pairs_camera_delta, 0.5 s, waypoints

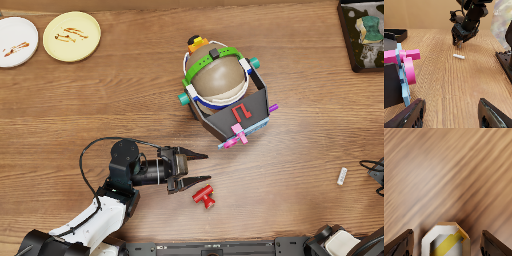R 522 119 855, 37 -5 93, 70 68 -24, 55. L 27 91 745, 99 -8 12, 12 94 -32, 45. Camera 888, -3 -33 -94

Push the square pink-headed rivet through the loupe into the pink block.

R: position x=+0 y=+0 z=+1 rotation rx=-0.6 ry=+0.0 rz=-0.3 grip=+1 | L: position x=-1 y=+1 z=+0 rotation rx=-0.3 ry=-0.2 rz=+0.0 grip=+1
